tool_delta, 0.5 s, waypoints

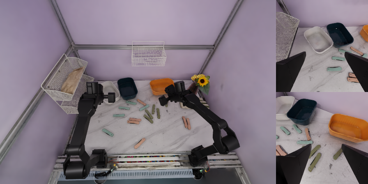R 210 685 524, -38 69 62, 85 -1 53, 67. L -227 610 467, 0 66 75, 100 1 0, 86. Camera 881, 1 77 63, 100 -1 0

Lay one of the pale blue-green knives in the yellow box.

R522398625535493461485 L500500500
